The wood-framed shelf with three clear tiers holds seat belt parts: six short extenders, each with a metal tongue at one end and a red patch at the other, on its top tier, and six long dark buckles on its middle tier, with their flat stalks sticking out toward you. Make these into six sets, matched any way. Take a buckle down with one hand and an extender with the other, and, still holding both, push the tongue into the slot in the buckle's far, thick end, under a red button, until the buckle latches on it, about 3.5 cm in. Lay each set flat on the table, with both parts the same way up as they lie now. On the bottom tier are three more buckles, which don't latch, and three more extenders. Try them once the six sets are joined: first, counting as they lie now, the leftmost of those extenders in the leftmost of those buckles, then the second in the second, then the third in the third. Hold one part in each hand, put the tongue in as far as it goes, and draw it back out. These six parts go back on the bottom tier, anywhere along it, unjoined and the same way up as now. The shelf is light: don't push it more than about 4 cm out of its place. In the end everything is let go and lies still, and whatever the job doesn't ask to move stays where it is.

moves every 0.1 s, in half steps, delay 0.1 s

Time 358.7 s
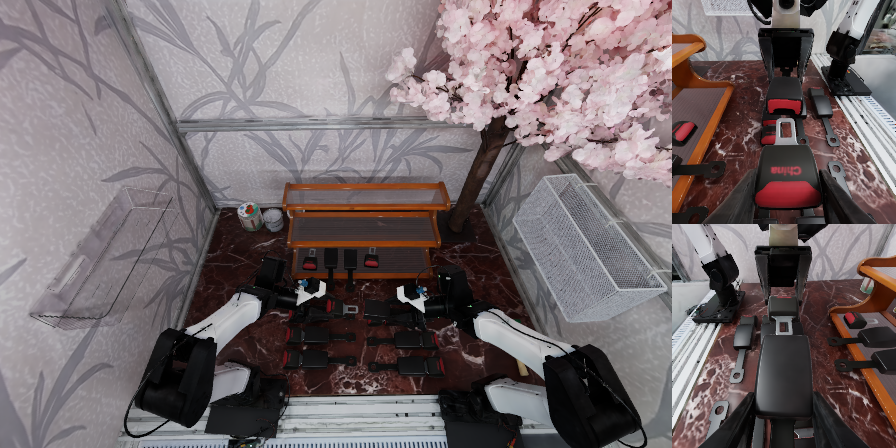C551 R532693331407537504505501600046 L496689330594534495495500400048

R501500496
hold
hold
hold
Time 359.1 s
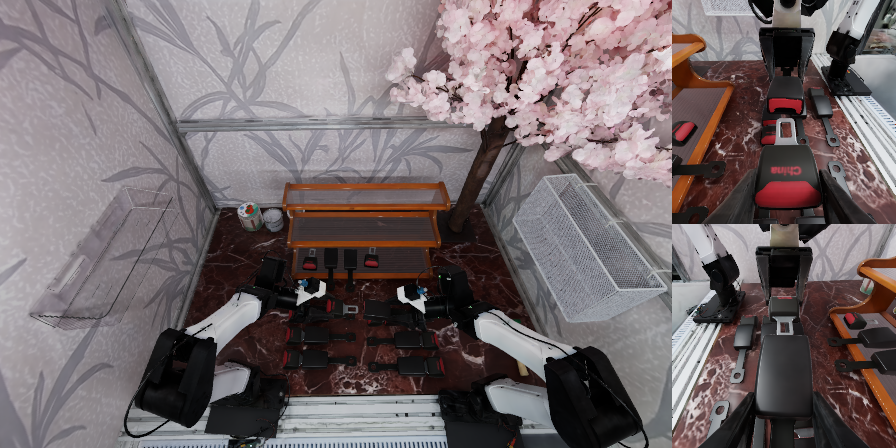C551 R532693330407537504505501600046 L496689330594534495495500400048

hold
L506500505502498501490
L514500508502496504490
L517500507504498505490
L517496507
L513494509
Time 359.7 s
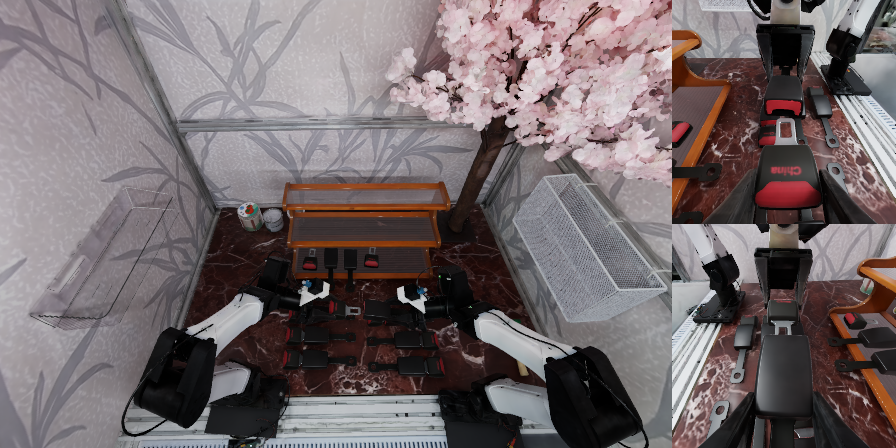C551 R532693330407537504505501600046 L498690330593536494494499400048

L513494509
L513496509506496502490
L511498508505496504490
L510500507505496504490
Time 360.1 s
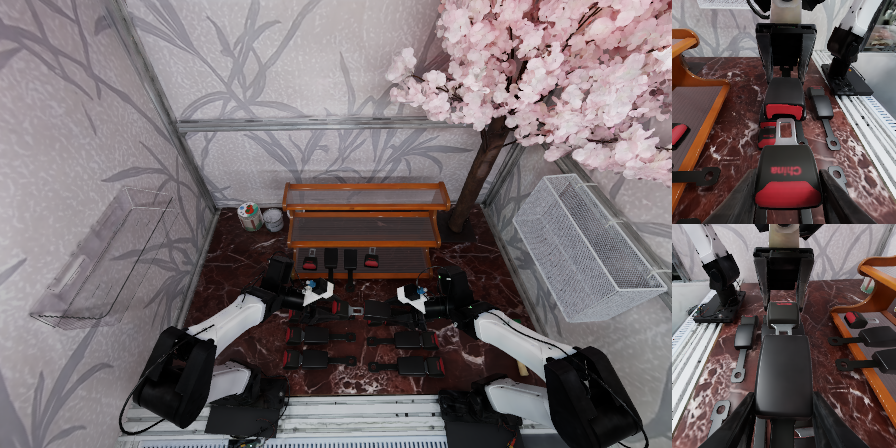C551 R532693330407537504505502600046 L500690330593537494494499400048

R499496502 L510500507505496504490
R499494502 L514494508506498502490
R498494503 L517488507507498497490
R495492504 L521484508509504491490
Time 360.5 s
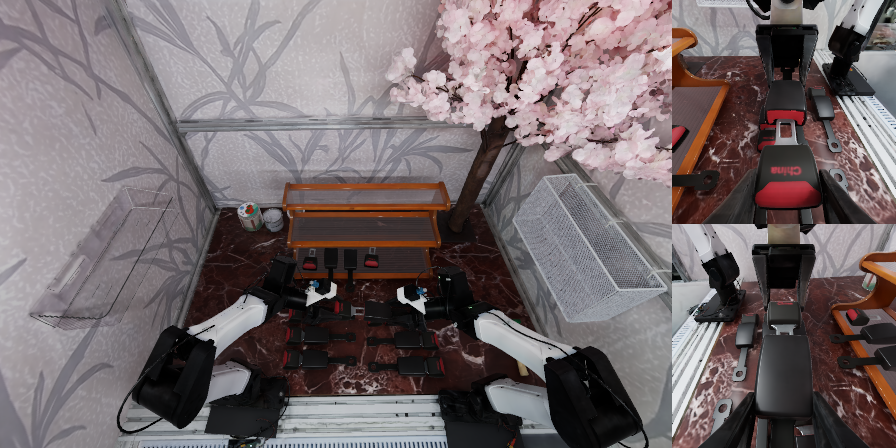C551 R532694330407538504505503600046 L502690330593538494494499400048

R492492504 L524484508511508485490
R489496505 L517494510507508487490
R486496505 L513502507503508490490
R484494505 L513496502504506491490
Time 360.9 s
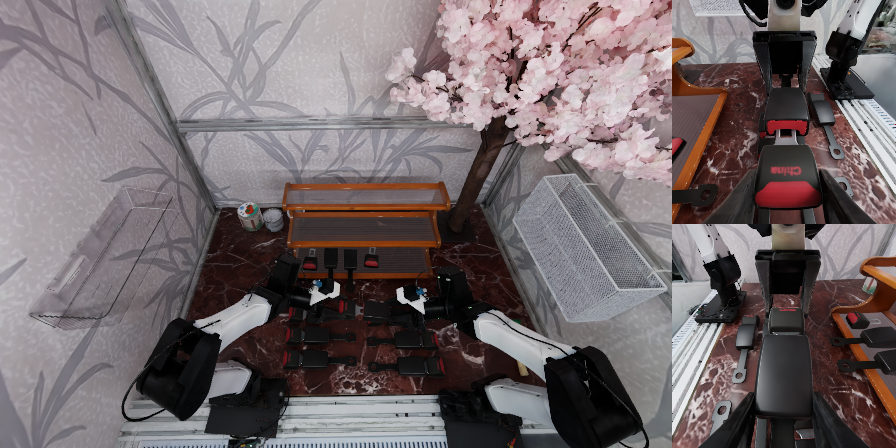C551 R531693330407537503504502600046 L505690330594534492491501400048

R482492504503498502490 L514492501506506492490
R484490505505496504490 L513488499507504493490
R484486505508496506490 L516484499507506493490
R485486504506496505490 L513484499507506493490
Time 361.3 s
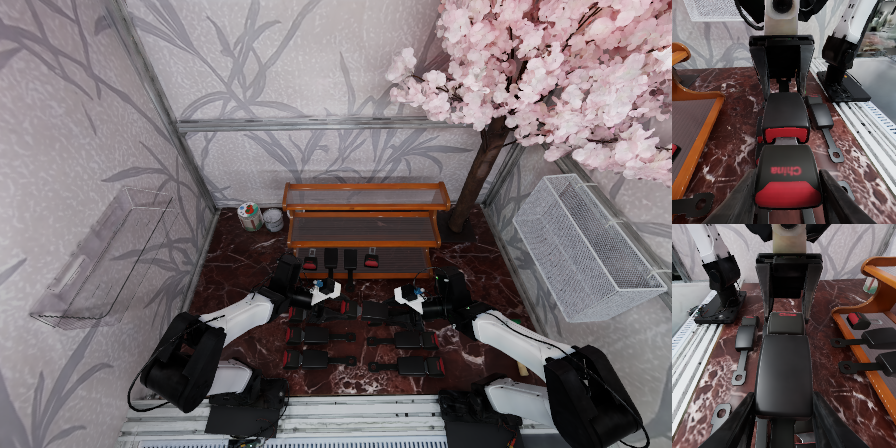C551 R530693330407537503504502600046 L506690330594532490489501401048

R486486505506496505490 L510486500507506493490
R486486505506496505490 L510484500507506493490
R488486503506496505490 L510484500507506493490
R488486503506496505490 L510484500507506493490
R488486503506496505490 L510484500507506493490
R488486503506496505490 L510484500507506493490
R488486503506496505490 L510484500507506493490
R488486503506496505490 L510484500507506493490
R488486503506496505490 L510484500507506493490
R488484503506496505490 L510484500507506493490
R488486503506496505490 L510484500507506493490
R488486503506496505490 L510484500507506493490
R499490494504494505490 L496488492506506495490
R512494487499490504490 L482492487502508497490
R527496483498492503490 L465496490500508497490
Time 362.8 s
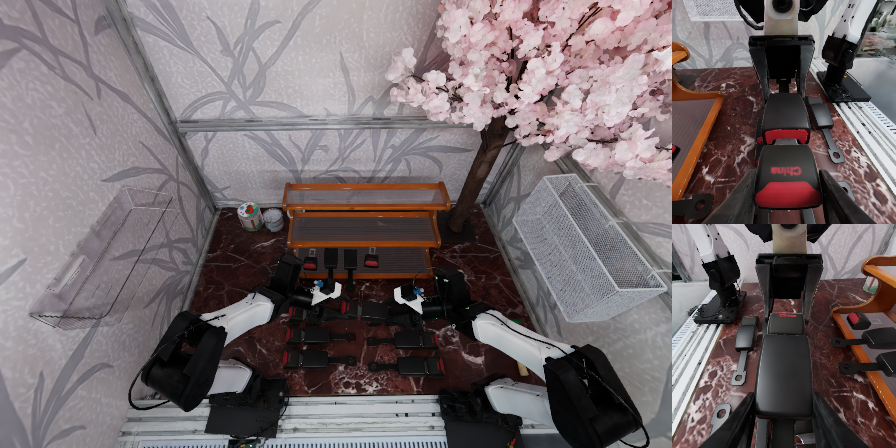C551 R530693329407537503503502600046 L506690329594531489488501401048

R543498482496494502490 L453498493
R555496495497504500490 L449494520504492501490
R554494500498506499490 L458490534509486501490
R564492527501526498490 L489470559516464495490
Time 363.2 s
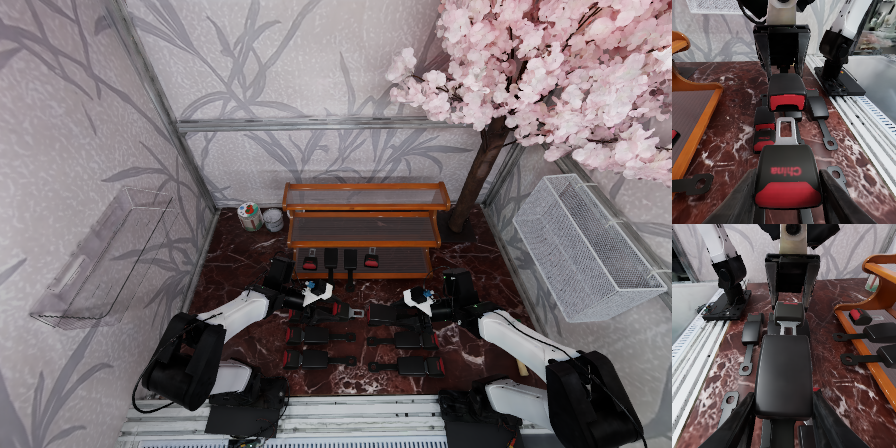C551 R536693328407536502503503600046 L499692330594533490490498401048

R577492551504546498490 L515452582523444489490
R592490567503568500490 L538450591519422487490
R602496574500582500490 L551448601514404481490
R612500581497590500490 L552456602510396480490
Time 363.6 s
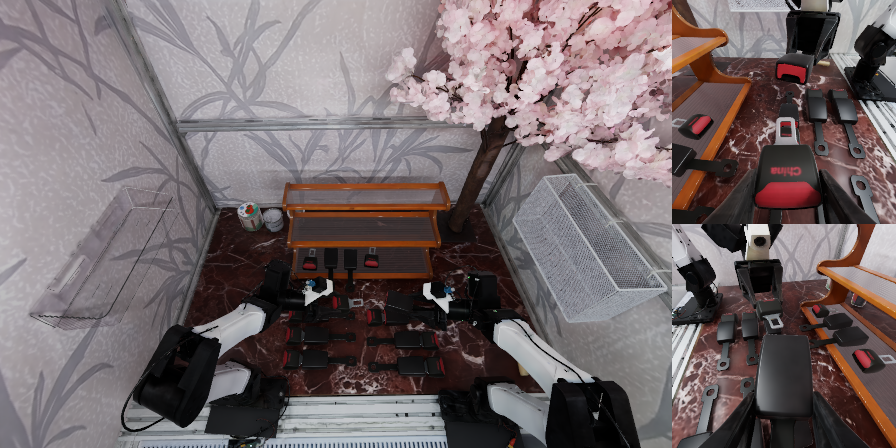C551 R549690335410534526527498596046 L502693336593534512512502401048

R618498586496594502490 L545460604508392481490
R626498586496598502490 L541462604510390483490
R631496585498600503490 L536468600509390484490
R637494584502604504490 L537468596512388487490
